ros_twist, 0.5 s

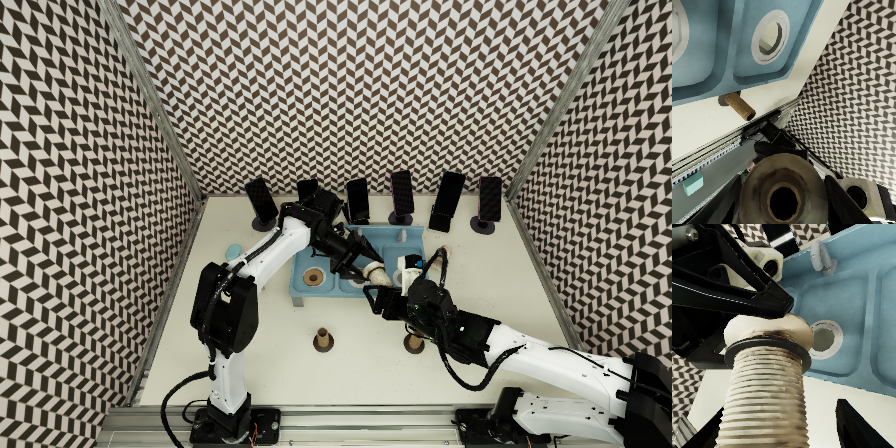R 253 -29 184, 68 56 -47, 24 -77 -59, 65. L 304 -13 204, -23 -82 -52, 37 -57 73, 56. Camera -117 67 892, 63 1 -78, 0 -100 -1

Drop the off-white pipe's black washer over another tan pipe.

right_twist: {linear: {x: 0.015, y: 0.008, z: -0.002}, angular: {x: 0.15, y: -0.53, z: -0.45}}
right_gripper: {position: 0.066}
left_twist: {linear: {x: 0.000, y: -0.001, z: 0.001}, angular: {x: 0.00, y: 0.00, z: 0.00}}
left_gripper: {position: 0.038}
